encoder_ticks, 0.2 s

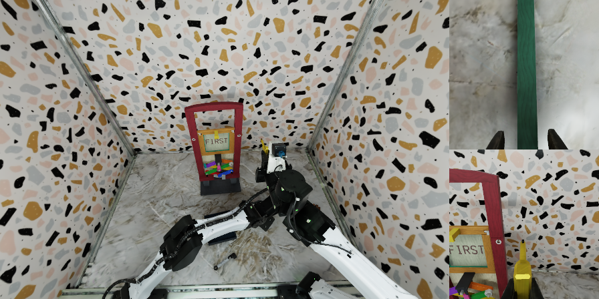R joints 35 63 65 -2 30 0, 345 -162 426, 100 9 0, 9 -100 0, 12. L joints -63 138 114 -37 -9 -15, 287 -197 47, 35 -35 -87, -72 -70 -1, 37. Camera -43 -27 865, 68 0 -73, -2 -100 -2
2449,2767,2783,2029,2394,2051,12,1333,3618,3339,1625,1945,1880,37

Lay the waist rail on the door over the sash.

2449,2767,2783,2029,2394,2051,0,1336,3634,3335,1631,1958,1883,38
